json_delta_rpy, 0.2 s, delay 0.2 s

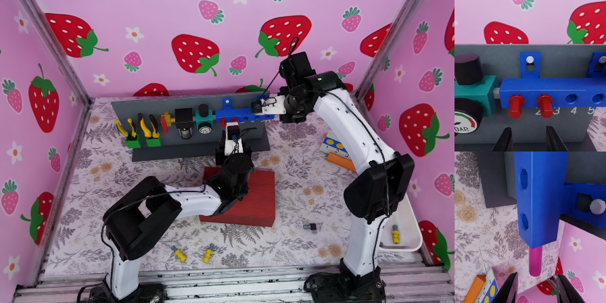R 474 -171 229, 52 2 -85, 85 5 52, 38. L 415 1 193, 100 5 -6, 5 -100 -1, 30. Camera -90 42 874, 55 -4 -84, -5 -100 1

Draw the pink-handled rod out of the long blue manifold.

{"right": {"position": {"x": 2.7, "y": 0.2, "z": -6.2}}, "left": {"position": {"x": 3.6, "y": -0.2, "z": -0.4}}}
